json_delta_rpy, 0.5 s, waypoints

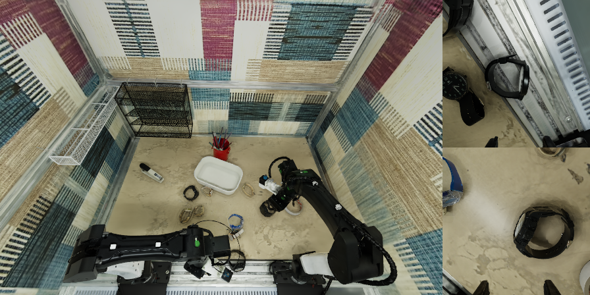R 238 -221 123, -1 25 -97, 68 -71 -19, 43. L 20 73 113, -9 -4 -99, -88 48 6, 33. Camera -60 18 894, 62 -1 -78, 0 -100 2

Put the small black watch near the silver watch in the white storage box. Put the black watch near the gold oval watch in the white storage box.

{"right": {"position": {"x": -4.1, "y": 1.8, "z": 0.1}, "rotation": {"roll": 0.6, "pitch": 1.1, "yaw": 0.3}, "grip": 0.45}, "left": {"position": {"x": -19.9, "y": -6.6, "z": 4.6}, "rotation": {"roll": 3.7, "pitch": 2.4, "yaw": -6.6}, "grip": 0.33}}
